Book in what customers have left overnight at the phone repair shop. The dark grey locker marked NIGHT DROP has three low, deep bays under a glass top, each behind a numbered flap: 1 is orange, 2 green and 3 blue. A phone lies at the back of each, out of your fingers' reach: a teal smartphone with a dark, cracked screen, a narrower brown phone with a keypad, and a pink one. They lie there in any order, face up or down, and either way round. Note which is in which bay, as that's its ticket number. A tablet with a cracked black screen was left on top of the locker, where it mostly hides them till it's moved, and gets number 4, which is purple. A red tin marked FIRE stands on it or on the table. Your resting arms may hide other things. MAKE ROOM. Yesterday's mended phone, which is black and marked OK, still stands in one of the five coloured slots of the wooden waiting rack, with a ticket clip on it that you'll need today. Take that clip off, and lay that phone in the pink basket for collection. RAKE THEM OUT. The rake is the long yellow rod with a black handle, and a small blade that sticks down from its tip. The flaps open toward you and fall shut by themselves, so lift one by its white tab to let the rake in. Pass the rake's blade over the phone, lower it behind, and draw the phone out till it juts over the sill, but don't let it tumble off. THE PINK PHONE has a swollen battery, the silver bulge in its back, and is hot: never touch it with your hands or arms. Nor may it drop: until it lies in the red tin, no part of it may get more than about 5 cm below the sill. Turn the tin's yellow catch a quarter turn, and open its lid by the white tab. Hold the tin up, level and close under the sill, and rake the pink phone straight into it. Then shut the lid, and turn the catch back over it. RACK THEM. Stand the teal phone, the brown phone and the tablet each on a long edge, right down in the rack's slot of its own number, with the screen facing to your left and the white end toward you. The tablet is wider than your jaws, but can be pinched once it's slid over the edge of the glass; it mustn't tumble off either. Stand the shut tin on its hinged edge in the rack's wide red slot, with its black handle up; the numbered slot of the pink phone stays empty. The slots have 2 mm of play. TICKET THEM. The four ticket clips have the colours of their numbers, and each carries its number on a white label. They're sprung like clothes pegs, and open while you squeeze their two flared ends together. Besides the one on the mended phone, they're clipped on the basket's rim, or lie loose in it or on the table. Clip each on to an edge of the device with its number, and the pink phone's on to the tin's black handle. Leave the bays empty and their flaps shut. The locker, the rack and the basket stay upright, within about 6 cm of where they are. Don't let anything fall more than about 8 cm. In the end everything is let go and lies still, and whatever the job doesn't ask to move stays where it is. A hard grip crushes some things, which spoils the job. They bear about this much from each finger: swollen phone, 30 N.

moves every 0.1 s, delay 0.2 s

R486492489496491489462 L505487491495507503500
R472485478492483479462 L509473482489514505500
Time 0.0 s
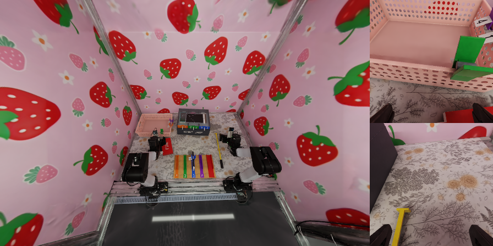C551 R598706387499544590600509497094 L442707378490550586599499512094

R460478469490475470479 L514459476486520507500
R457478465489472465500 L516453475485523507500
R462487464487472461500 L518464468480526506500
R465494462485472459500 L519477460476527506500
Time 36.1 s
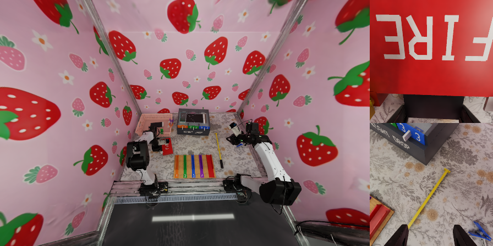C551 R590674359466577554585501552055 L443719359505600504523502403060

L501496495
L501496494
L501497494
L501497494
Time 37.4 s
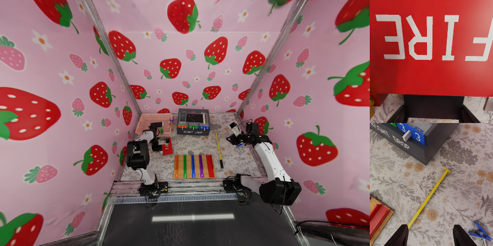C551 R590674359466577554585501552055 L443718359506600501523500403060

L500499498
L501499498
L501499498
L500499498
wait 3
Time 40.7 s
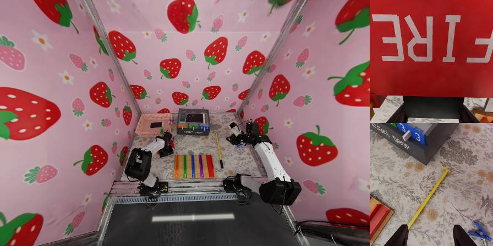C551 R590674359466577554585501552055 L467717343502600502591498542060

L511500532504457505490
L510500534504457505490
L508500535505457505490
L506500535504457506490
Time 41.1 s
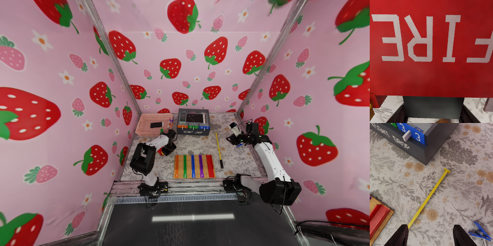C551 R590674359466577554585501552055 L472717350501600500567499574060

L504500535504458506490
L502501534503460506490
L499502532503463506490
L496502526502469507490
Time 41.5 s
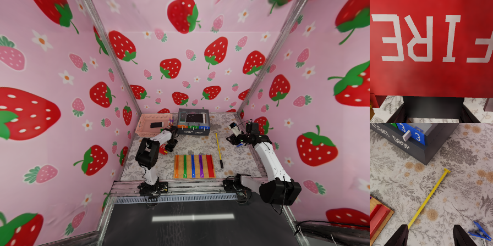C551 R590674359466577554585501552055 L476717358500600500534500594060

L494503522502475507490
L493506516502483507490
L492509512502489506490
L491512510502493506490
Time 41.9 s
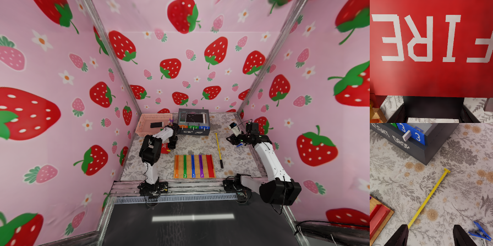C551 R590674359466577554585501552055 L478717363500600499510501599060

L491513511503496506490
L491513511503497506490
L491512510503498506490
L490511509502498506514
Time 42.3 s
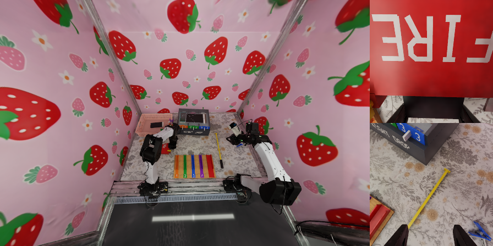C551 R590674359466577554585501552055 L478718364500600499506501600060

L490510508502498506514
L491510508502498506512
L491510508502498506500
L492509507502498505500
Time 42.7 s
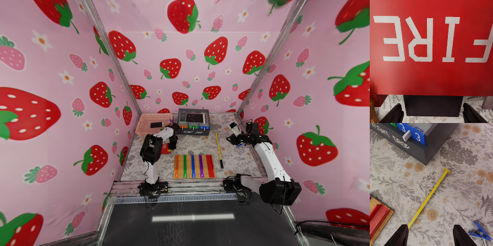C551 R590674359466577554585501552055 L478718364499600500506500600072

L495506505501499503500
L499487505506500500500
L502471503510501497500
L503462502512501496500
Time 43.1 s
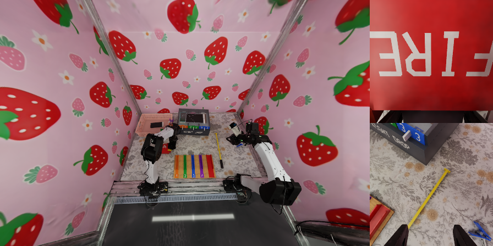C551 R590674359466577554585501552055 L476720365494600501504500600072

L505454502514501495500
L505460502512501495500
L504472499508501496500
L503483498504501497500
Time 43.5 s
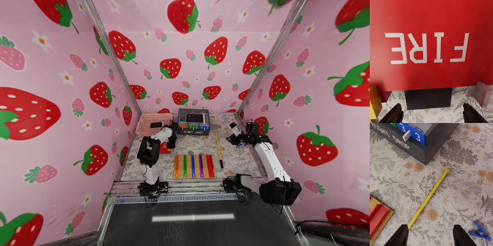C551 R590674359466577554585501552055 L476710367497599513504487599072

L504487497503502498500
L504488497502502498500
L504488497502502498500
L504488498502501498500
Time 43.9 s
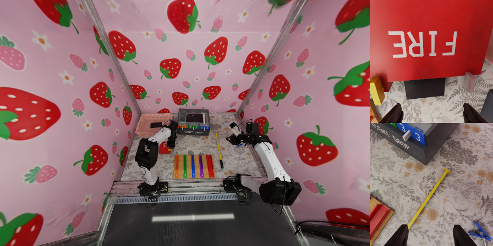C551 R590674359466577554585501552055 L475708367498599514504486599072

L504488497502502498500
L504488497502502498500
L503490498502501498500
L503494498
L503499498
L503501498
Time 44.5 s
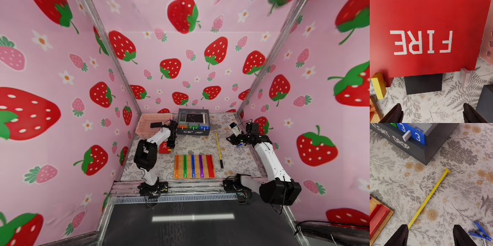C551 R590674359466577554585501552055 L475705367499598517504483598072

L503501498
L502501499
hold
hold
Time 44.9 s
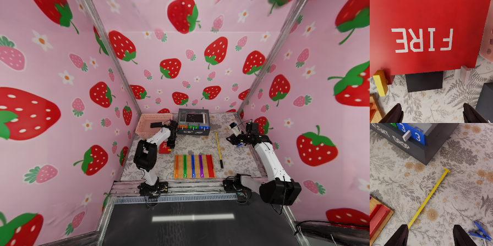C551 R590674359466577554585501552055 L476705366500599517504483599072

hold
R478506500503495502527 L495494498502513499500
R457512500505490504527 L490486496504527498500
R439517499507486505515 L486478494508538498500
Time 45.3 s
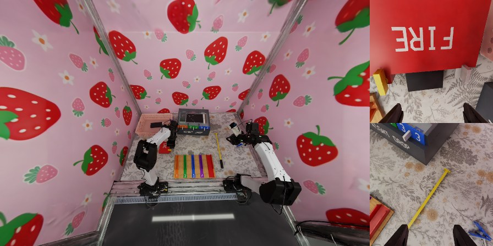C551 R589674359466577554585501553067 L476705366500599516506484598072

R435515502508486506500 L483472498511543498500
R436511507510488507500 L484473498513546500500
R437509510511489508500 L486476498514548501500
R437511511511489509500 L487479497515548503500
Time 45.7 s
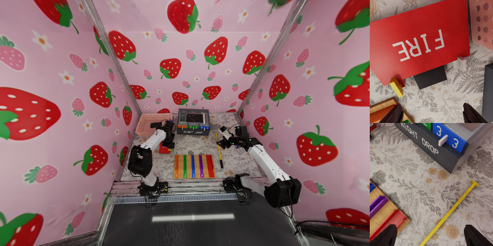C551 R568681356451573548572503569082 L471698362509597522539476589072

R436513511510488509500 L487478498517548504500
R435511511510488510500 L487477500520548506500
R434509511510487511500 L488476501522547507500
R433508511510486512500 L488476502523546509500
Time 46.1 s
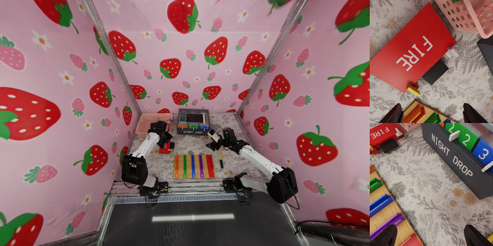C551 R547687356438566542560504580082 L466691359517594528573468560072

R431507509509485512500 L488475503524546510500
R429506506509484513500 L488475503525545512500
R427503505509483514500 L488475503526544513500
R425497507509482516500 L489475502527543514500
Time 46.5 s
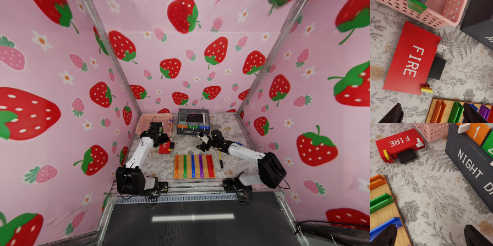C551 R527696356428561534546505589082 L461685357524590537593468519072

R424493508509482517500 L489475503528542516500
R424494506508481517500 L491477504526538516500
R424497503507480516500 L492478505525534515500
R431508505505481514500 L495483507520526512500
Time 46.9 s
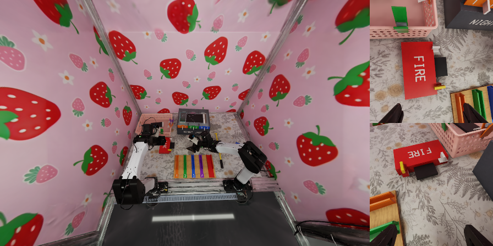C551 R505701358417551522529506596082 L456678354527584547596481478072

R438518508505482513500 L496486507517520509500
R461527511504488510500 L499489508513515506500
R478531513503492507500 L499490509511511504500
R490522510503495505500 L500491510509507502500
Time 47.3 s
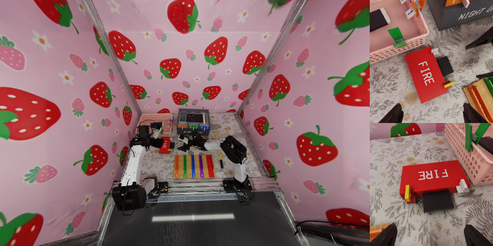C551 R486709361410542509513506599082 L454675353529581551590495457072

R492512511504496505500 L500492510507504501500
R495503510505497505500 L499492510507503500500
R496500509505498504500 L499492510506502500500
R497500505504498503500 L499493508505501499500
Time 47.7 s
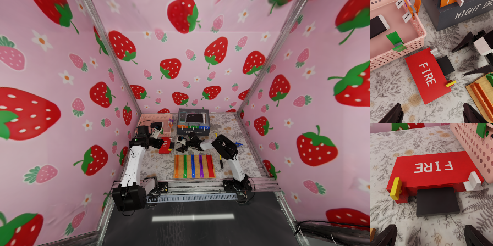C551 R484717363409540506509507599082 L454675354530580552588498452072

R498501503503498502500 L500495506504501499500
R498501502502499502500 L500497504
R499502502 L500498502
R499502503
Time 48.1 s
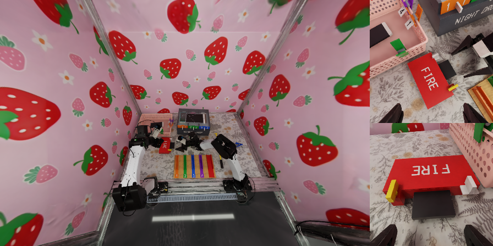C551 R483716363408539506508505599082 L454673356531578555587500451072

R499503502
R500503502
hold
R499499502
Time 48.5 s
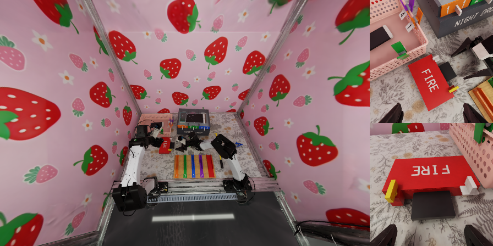C551 R483717364408538506508505600082 L454673356532577555587500451072

R499498501
hold
hold
hold
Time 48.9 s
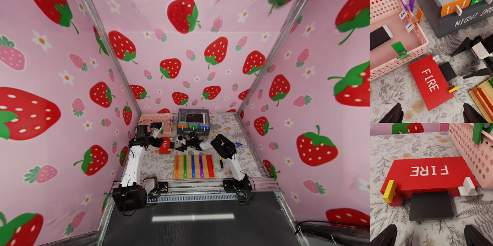C551 R483717364407537506508504600082 L454673356532577555587500451072

hold
R496505500500499499511
R491509502500499500511
R487510502500499500506
R486510500500498500500
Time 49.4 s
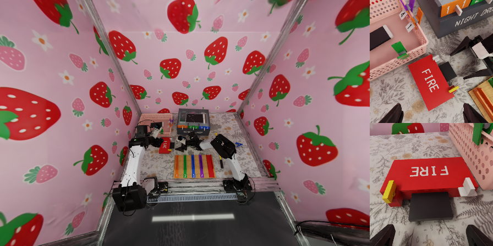C551 R482717365407537506508503600092 L454673356532577555587500451072

R483506498
R479503497501497501500
R480502495501497501487
R483503494500497500487
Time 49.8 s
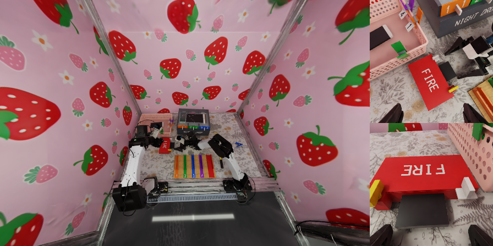C551 R478720367407536505507503600092 L454673356532577555587500451072

R488504494500498500485
R490503495500498500492
R492503494499499499495
R494503495
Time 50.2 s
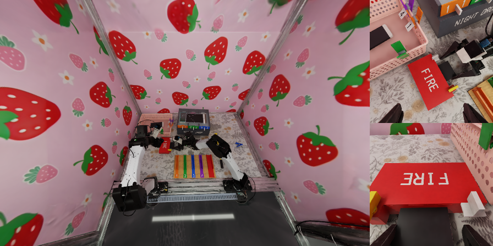C551 R474720367406534504504501600073 L454673356532577555587500451072

R496502495
R497503495
R497503495
R497503495
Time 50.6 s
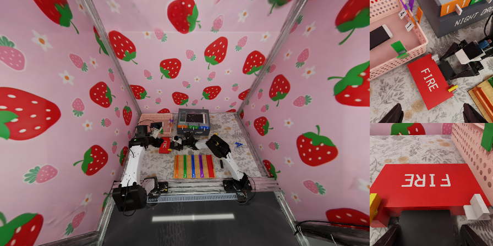C551 R474720367406534503504501600072 L454673356532577555587500451072

R497503495
R498503497
R500502500499500499460
R501501502500501500460
R501501502500501500460
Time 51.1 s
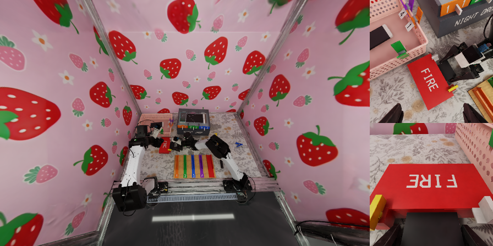C551 R473721365406535502503502600059 L454673356532577555587500451072

R501501502500501500460
R501501502500501500460
R501489502
R501476502
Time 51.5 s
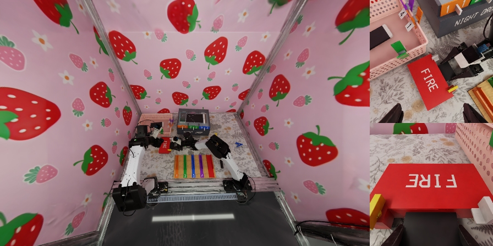C551 R473721365406535502503502600060 L454673356532577555587500451072

R501477502
R501478502
R501479502
R500479502
R500480502
R499482502502500502490
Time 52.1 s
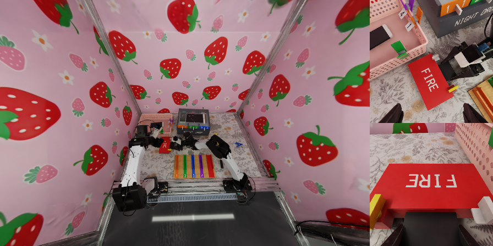C551 R473719365407537502504504600060 L454673356532577555587500451072

R498484502503499504490
R497486502503499504490
R497489501503499504490
R497491500503499503490
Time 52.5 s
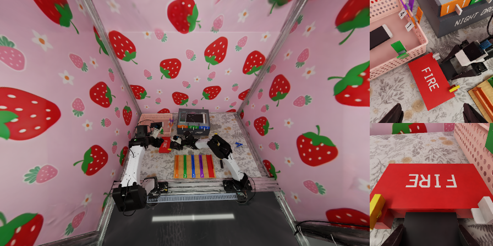C551 R473717365408538502504504600060 L454673356532577555587500451072

R498492500502499503490
R498494500502499502490
R499496500
hold
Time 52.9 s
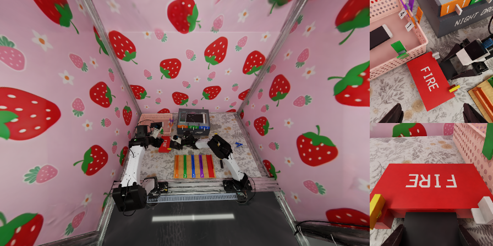C551 R473715365407536503504502600060 L454673356532577555587500451072

hold
hold
R512494494501497498490 L513497495501504500460
R525487490501494495490 L526494490501508500460
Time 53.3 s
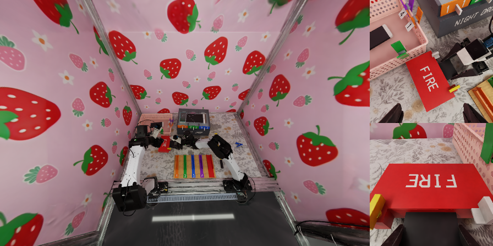C551 R473715365407536503504502600060 L454673356532577555587500451072

R536482485502492492490 L537491486502511500469
R531487489501493492490 L531494487500508499489
R534493487500493492490 L530495487500507499494
R536502482498492490490 L531496487500508499500
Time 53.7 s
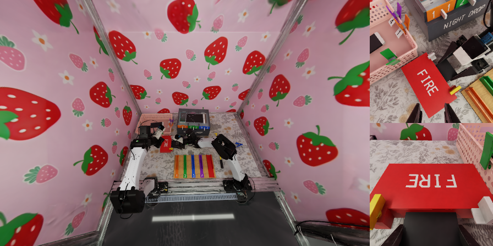C551 R480705363407537500499497600060 L463670353537576554581502442023

R543507476495490488490 L539494485500510499500
R535507480495492490490 L529495488500507499500
R536502480495491492490 L528496489500507499500
R538501478495491493490 L530496489501507499500
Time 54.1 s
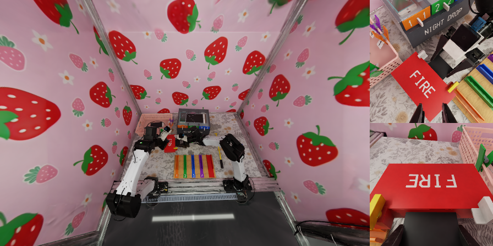C551 R489700361409542496493495600060 L474669348544575550574502433023

R543500474493490493490 L539495486502510498500
R535502477493491494490 L531495490502508498500
R535500476493491495490 L530496493502507497500
R537501474492490496490 L532497493502507497500
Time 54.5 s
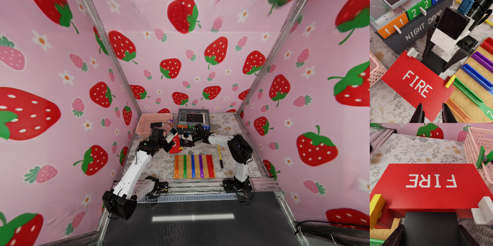C551 R500694358411544491487494599060 L484668344550574545566501425023

R543499471490490496490 L540498489503510497500
R535501475490492497490 L532499493502507498500
R535499473490492499490 L532501495502507498500
R536498469489491500490 L535501495502507497500
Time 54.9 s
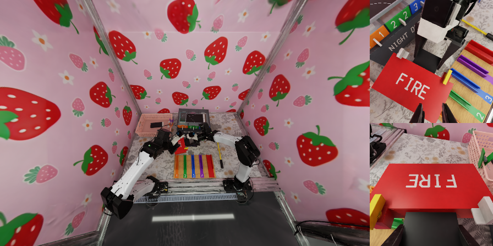C551 R510689356411545487482493598060 L494667339556572540557501418023

R541496467488491501490 L542500491502510496500
R534497472488492501490 L534500494502508497500
R533495470488493503490 L534499495501507497500
R534495468487493504490 L537499494502508496500
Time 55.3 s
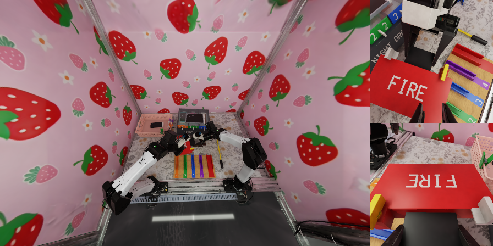C551 R520684353411543483478491597060 L505667336562571535548501412023

R537492467486493506490 L542498491502510496500
R532492470486494505490 L536495494502508495500
R520497473486495504490 L532493497502507495500
R509501476486495502490 L530490498503506495500
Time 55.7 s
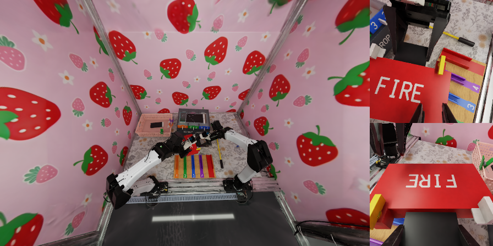C551 R530680350410539481475491596060 L514669332565571528539500408023

R503501480487496502490 L530489497503506494500
R502502483487497501490 L528487497503506494500
R502502485487498501490 L524487499502504494500
R502502486487498501490 L522487499502504495500
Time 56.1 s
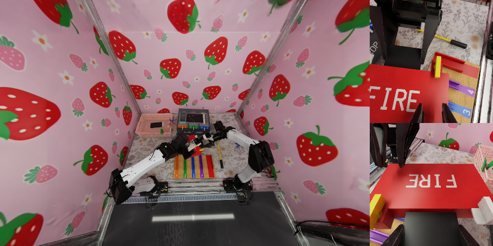C551 R532680348410538478473490596060 L520670330568570524534500406023

R502503488488499501490 L521488499502504495500
R501504490489499500490 L520488498502504495500
R501505493491500499490 L520489498501504495500
R501507495493500498490 L520488498501504495500
